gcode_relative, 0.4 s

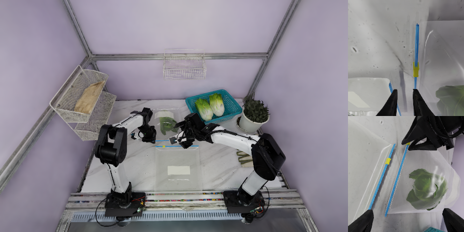R 309 26 141, 37 58 -72, 73 30 62, 93. L 325 181 57, -2 -25 -97, 100 -6 0, 21. Camera -162 52 874, 65 0 -76, -1 -100 -1

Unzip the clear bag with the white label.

T1 G91 G1 X-4.3 Y-15.2 Z6.6 A-4.6 B-5.5 C7.0 S94.3
T2 G91 G1 X-0.5 Y-1.6 Z0.2 A0.1 B0.0 C-0.3 S20.8
